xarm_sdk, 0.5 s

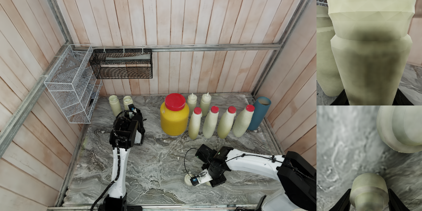R 163 -119 21, 1 1 -100, 92 39 1, 55. L 573 333 49, 89 45 -4, 45 -89 0, 57. Camera -139 101 911, 66 4 -75, 3 -100 -3
right.set_servo_cartesian([162.5, -118.9, 21.3, 179.5, -0.3, 113.1])
right.set_gripper_position(505)
left.set_servo_cartesian([573.2, 332.8, 48.8, -176.5, -88.0, 23.5])
left.set_gripper_position(522)

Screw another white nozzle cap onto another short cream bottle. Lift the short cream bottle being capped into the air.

right.set_servo_cartesian([159.7, -122.6, 42.0, 180.6, 0.5, 113.1])
right.set_gripper_position(134)
left.set_servo_cartesian([570.6, 322.4, 115.8, 51.5, -87.4, 152.4])
left.set_gripper_position(150)
